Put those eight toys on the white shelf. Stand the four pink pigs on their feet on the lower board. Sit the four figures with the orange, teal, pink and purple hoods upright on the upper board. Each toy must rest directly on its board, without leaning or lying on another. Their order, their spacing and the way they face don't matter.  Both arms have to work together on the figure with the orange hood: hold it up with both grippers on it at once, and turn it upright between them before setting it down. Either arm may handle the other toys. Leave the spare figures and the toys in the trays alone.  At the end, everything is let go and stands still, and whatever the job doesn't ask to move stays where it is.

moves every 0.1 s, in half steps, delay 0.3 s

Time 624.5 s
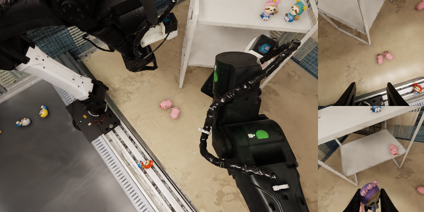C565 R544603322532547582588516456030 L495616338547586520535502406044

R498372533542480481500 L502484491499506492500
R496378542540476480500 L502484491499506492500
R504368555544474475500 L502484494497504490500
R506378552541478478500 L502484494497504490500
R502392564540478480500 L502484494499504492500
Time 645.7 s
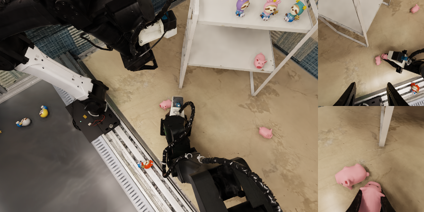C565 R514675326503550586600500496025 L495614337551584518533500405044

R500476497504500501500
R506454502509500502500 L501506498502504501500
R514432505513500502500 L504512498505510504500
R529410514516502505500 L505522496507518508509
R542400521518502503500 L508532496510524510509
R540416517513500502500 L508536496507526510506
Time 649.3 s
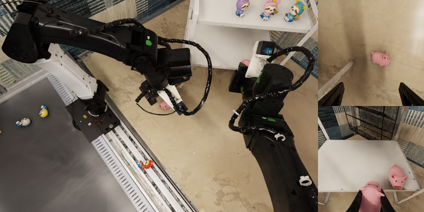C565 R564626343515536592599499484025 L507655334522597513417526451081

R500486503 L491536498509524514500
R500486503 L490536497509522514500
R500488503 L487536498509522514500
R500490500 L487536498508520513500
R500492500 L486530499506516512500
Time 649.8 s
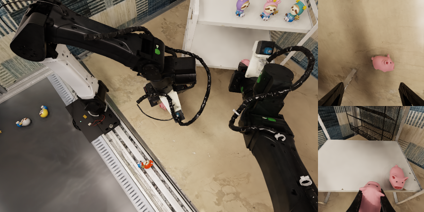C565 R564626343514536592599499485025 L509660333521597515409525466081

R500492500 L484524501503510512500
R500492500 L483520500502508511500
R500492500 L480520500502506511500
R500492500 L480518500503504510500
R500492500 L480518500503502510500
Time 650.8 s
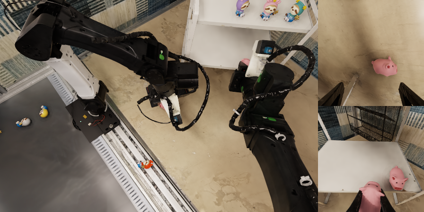C565 R564626343514536592599498486025 L510662333520596517406524475081

R500492500 L478518499500502510500
R500492500 L481516498500502510500
R502492501 L486512499500502507500
R500492500 L490508500
R500492500 L491504498
R500492500 L493504500
R500492500 L493502500
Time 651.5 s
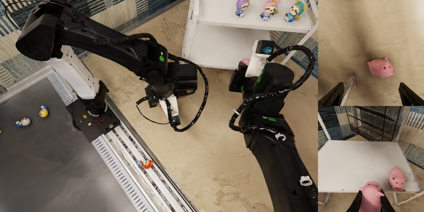C565 R564626343514536592599498486025 L508664333518597517405522476081

R500492500 L493502500
R500492500 L493502500
R500492500 L493502500
R500492500 L493502500
R500494500 L493502500
R500494500 L493502500
R500492500 L496502499
R500494500
R500494500
R500494500
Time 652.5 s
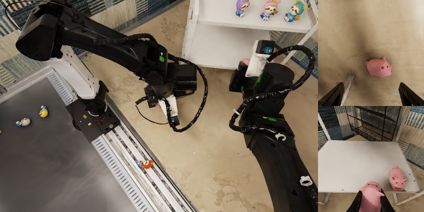C565 R564626343514536592599498486025 L508664334517597517405520476081

R503504520500500500500 L497514498500500507500
R506516535497500500500 L496526495500500513500
R506520535 L498526496500500513500
R505548536490500503500 L498528496500500513500
R503560532488500503500 L502524497502498511500
R504554531490500503500 L504522495502498511500
R502550527490500503500 L506522495500498510500
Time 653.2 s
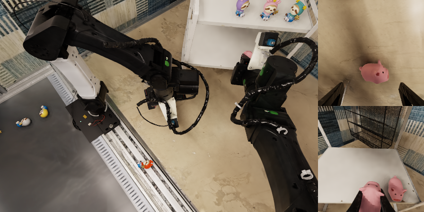C565 R565623347514533593599498485024 L506669333509598518404513476081

R502546521490500503500 L514514498501496506500
R500542520492500504500 L517510498500496503500
R501542516492500504500 L520506497500496500500
R499548514490500503500 L518506499500496500500
R499550514490500503500 L518508499502496501500
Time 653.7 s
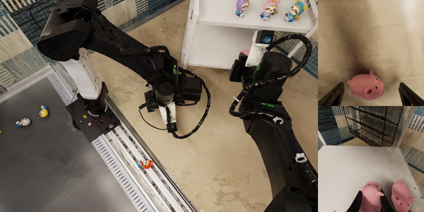C565 R566626352514534593599498486024 L504675333499598519403503477081

R499548514490500503500 L518504499
R499544512490500503500 L518500499
R498540509490500503500 L517494498
R497538508493500502500 L516494499
R498540506492500504500 L516494499
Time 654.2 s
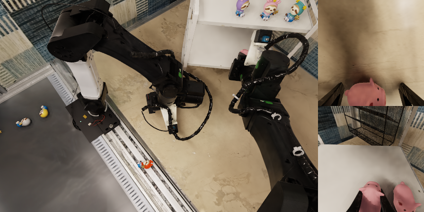C565 R566628354514535592599498486024 L505677333495598519403500477081

R498540506492500504500 L516494499
R498538506493500502500 L516494499
R498536506493500502500 L516494499
R498536506493500502500 L513496500
R498536506493500502500 L508498499
R498536506493500502500
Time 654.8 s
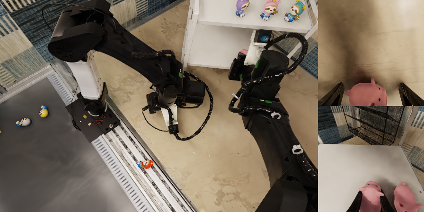C565 R566629354514536592599498486024 L506677333496598519403501477081

R498536506493500502500
R498532503493500502500
R499520502
R498506499
R498504499
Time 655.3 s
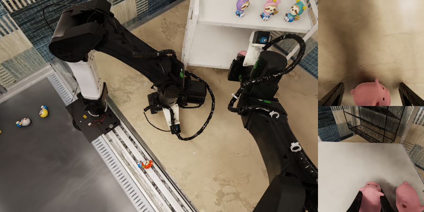C565 R566633355514538591599499486024 L506676332497598519403501476081

hold
hold
hold
R498504499
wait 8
R501504498
R501506498
R501506498
R498506499
R498506499497500500518 L500500500499500502495
R500506500497500500518 L500500500499500502495
R501506498497500500511 L500500500499500502492
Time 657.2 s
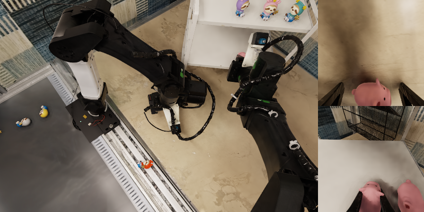C565 R566633355514538591599499485024 L507676332497598519403502476081

R501506498 L497500500499500502492
R500506500 L496500502499500502492
R498506499 L496500502499500502492
R498506499 L496500502499500502492
R500506500 L496500502499500502492
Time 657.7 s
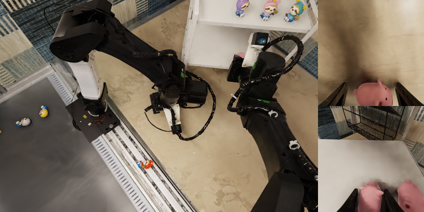C565 R566633355514538591599499485041 L507676332497598519403502476069

R501506498 L496500502499500502492
R500506500 L494500501499500502492
R498506499 L496500499500500500492
R498506499 L496500499500502500492
R500506500 L496500499499502502492
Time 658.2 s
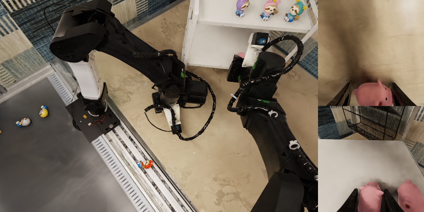C565 R566633355514538591599499485041 L507676332497598519403502476054

R500506500 L496500502499500502492
R500506500 L496500499500500500492
R498506499 L496500499500500500495
R498506499 L496500499500500500495
R498500489 L496488502499500494506
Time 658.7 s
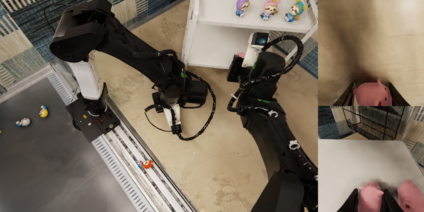C565 R566633355514538591599499485041 L507676332497598519403502476046

R497496478 L497476500498500489500
R495494456 L500458500498498479500
R492490434 L500444500497496470500
R497486413498494499500 L502442501495488466500
R506490405498490496500 L503444502495480464500
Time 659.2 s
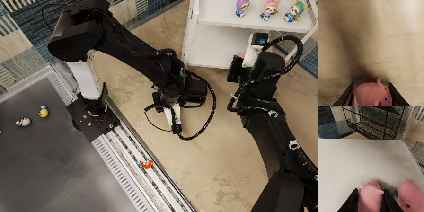C565 R566634354514539591599499485041 L508674332502598518403506476046

R510488430500490497500 L502466501495482476500
R518496436500484493500 L504478501494478478500
R518506439502474491500 L512484501494472478500
R515514436499472492500 L513484502492472477500
R525514439503470490500 L519478502493470472500
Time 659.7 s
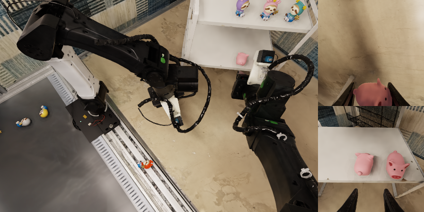C565 R568635340512542590599500487041 L509663332519597517408523468046

R522510444504464488500 L520478503493470472500
R520516440504458488500 L522478501492468471500
R525520436504456488506 L525478504493468470500
R521530436501454488506 L525476504494468468500
R515544434497452490500 L528474503494468468500
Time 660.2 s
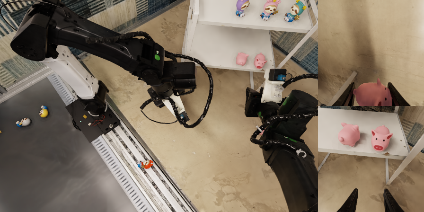C565 R578643329501546589600498500041 L511660332527595516418532453046

R510560433493452492507 L529472502494466468500
R510568433491452496506 L530472503492464467500
R509560437492452497500 L529472504492466467500
R509546442495454496507 L529470504494466465500
R502540444497456498507 L528470506495468466500
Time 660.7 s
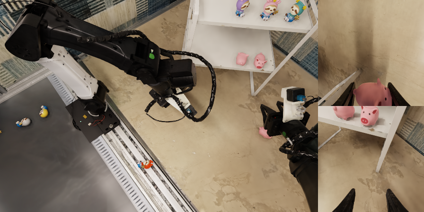C565 R588650317487547587598493519052 L515657332536591518432540438046

R494538448497460500500 L526472505496470469500
R486534452498466503500 L525476506496474472500
R478524463498474506500 L521480506498480476500
R475518466497476508506 L519478504498482476500
R479516472498480509506 L519478504498482476500
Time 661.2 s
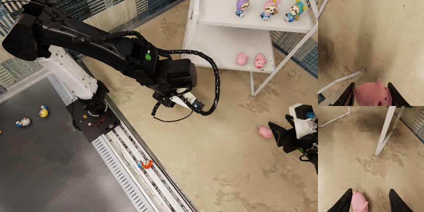C565 R596657309474551582592488537058 L518653332544587522448545427046

R483516472498482509500 L519478504498482476500
R483518470497484510500 L518478506497482478500
R480516473499484512500 L518478506497484478500
R482512474499486512500 L516478505497484478500
R482512474498486513500 L518478503498484476500
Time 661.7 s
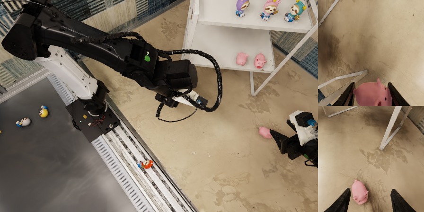C565 R598661305468553578588486545063 L520652332548584525458547422046

R480510477498488513500 L516480505498486479500
R476506482499490514500 L514482505500490483500
R472504484499492514500 L512484507501492486500
R472500487501494516500 L512484504501494486500
R474500488501494516500 L512484504501494486500
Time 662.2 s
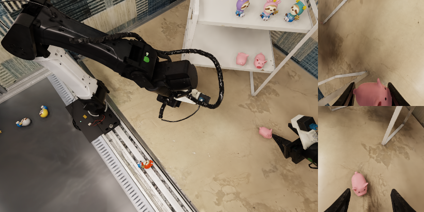C565 R599662303466555576586486549063 L521651332550582526464547420046

R476500489501494516500 L512484504501494486500
R476500489501494516500 L512484504501496486500
R476500489501496516500 L512484504501496486500
R476500489501496516500 L510486503501496486500
R476500489499496514500 L510486503501496486500
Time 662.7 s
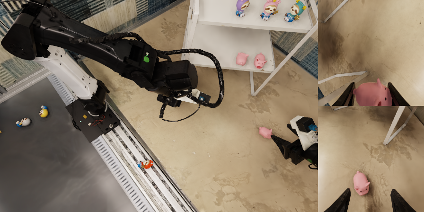C565 R599662303465555576585486550063 L521651332550582527465548419046

R476500489499496514500 L510486503501496486500
R476500489499496514500 L510486503501496486500
R476500489499496514500 L510486503501496486500
R476500489499496514500 L510486503501496488500
R477500488500496513500 L510488503502496491500
R478502489500496513500 L509490502502498491500
R484502491500498510500 L509490502500498493500
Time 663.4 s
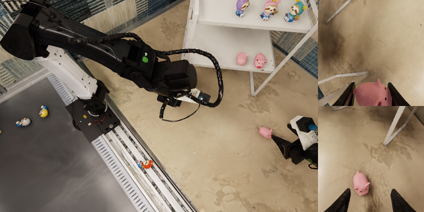C565 R599662302464555576585486550063 L521650333552581527467548419046

R486502492501498508500 L509490502500498493500
R488504493500498507500 L509490502500498493500
R488504493500498507500 L509490502500498493500
R489504492500498507500 L509490502500498493500
R489504492500498507500 L509490502500498493500
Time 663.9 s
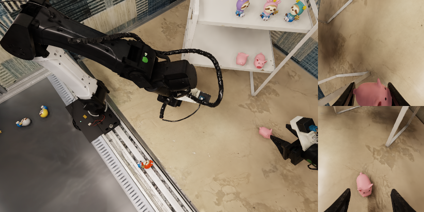C565 R598662302462553576585488551063 L521650333552581528467549419046

R490504493500498507500 L509490502500498493500
R489504494500498507500 L506492502500498493500
R489504494500500507500 L504494501
R491504496500500507500
R491504496500500507500
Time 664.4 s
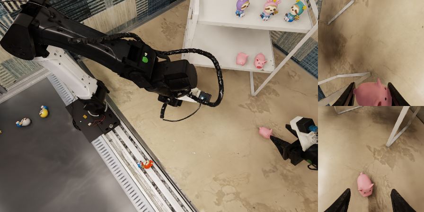C565 R597662302462553576585488551063 L522649333553580528469550419046

R491504496
R491504496
R497510488499496504500 L504492501497488490500
R503516480499492504500 L514482501493476480500
R504516481498492503500 L523472502492464471500
R501510486498494503500 L528468506490458467500
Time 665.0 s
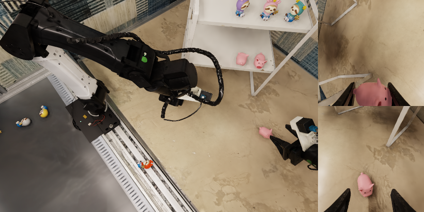C565 R597662302461553576585489551063 L522649333555579529471550419046

R492500491500494503500 L530464507489454464500
R491498496 L534462508488452463500
R492498497 L537460508488452463500
R494498498 L540456510489452462500
R494498498 L540452510488452459500
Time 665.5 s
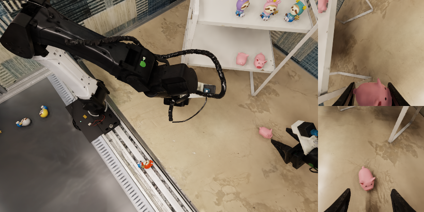C565 R598664299459553574584490554063 L526644332561570537498548413046

R494498498 L540452510488452459500
R494498498 L537452510490450460500
R496498499 L537452510490450460500
R496498499 L534454511490450460500
R496500499 L529458512490452463500
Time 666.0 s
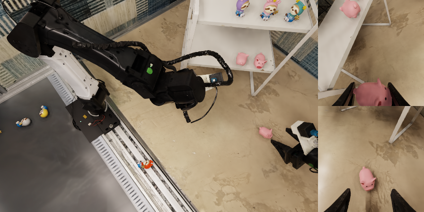C565 R598664299459553574583489554063 L532638332563559550531539413046

R496500499 L525460514492452464500
R496500499 L522462514492452467500
R496500499 L519464514494450468500
R496502499 L518466516493450470500
R496502499 L515470516494452471500
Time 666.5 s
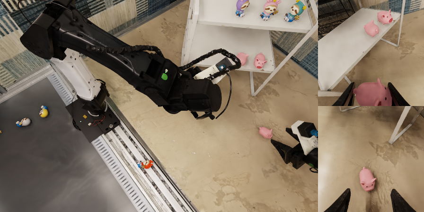C565 R598664299459553574583489554063 L539631332561548562562520424046

R497502498 L512472517496452472500
L508478526500456477500
L508484536500460480500
L501494546503470490500
L500500547505478496500
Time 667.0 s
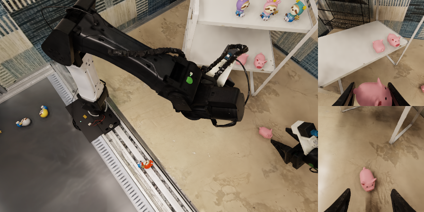C565 R598664299458553574583490554063 L546624333552541574583496444046

L500502547507484500500
L501502538508488503500
L504506531508492506500
L503508530510494507500
L503510530508496509500
